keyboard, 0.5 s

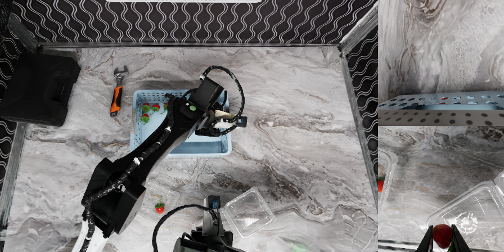R 53 715 -60, -14 95 29, 99 15 -2, 23. L 106 741 263, 48 86 17, -12 25 -96, 44. Camera 772, 2 95 32, 100 -2 0

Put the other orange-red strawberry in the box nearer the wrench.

R> f16 x5 L> a1
